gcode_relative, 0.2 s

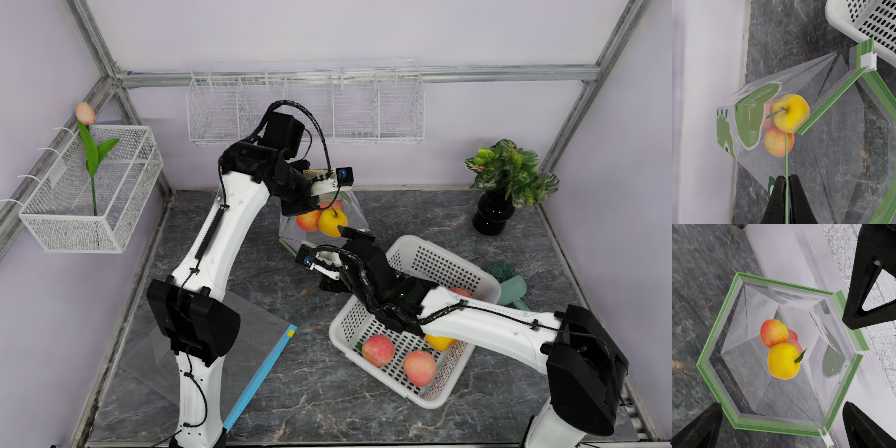R 366 60 221, 83 40 -38, 53 -40 74, 88. L 458 103 275, 45 -37 -82, -89 -10 -44, 1. Camera -113 62 872, 64 -1 -77, -1 -100 0

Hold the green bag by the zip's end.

T1 G91 G1 X2.2 Y-24.5 Z3.6 A13.4 B10.5 C-0.5 S80.0
T2 G91 G1 X0.0 Y0.0 Z0.0 A0.0 B0.0 C0.0 S0.0
